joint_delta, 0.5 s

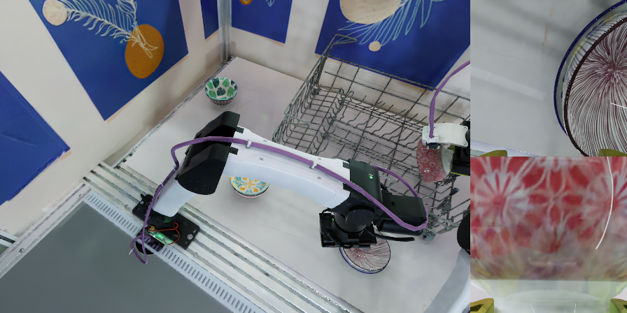R joints 7 130 142 -91 5 -96, 463 -271 193, 20 -6 -98, 96 22 18, 45. L joints -70 120 106 -65 -3 -97, 161 -117 112, 11 -17 -98, 46 -86 20, 38. Camera -119 -10 707, 48 31 -82, 54 -84 -1

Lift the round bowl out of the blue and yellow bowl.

R491545475515483544455 L502539474570496495500
